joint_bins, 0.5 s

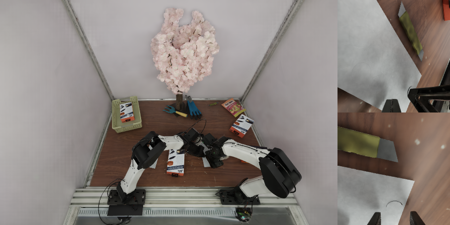R joints 34 84 43 -50 0 106, 177 -187 27, -2 -2 -100, -95 -30 3, 35. L joints -53 124 77 -10 35 -30, 227 -145 28, -18 -70 -68, -46 -55 69, 1. Camera -120 59 887, 64 2 -77, 0 -100 -2

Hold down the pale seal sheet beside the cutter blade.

128 129 126 130 128 128 96 128 134 129 127 128 129 3
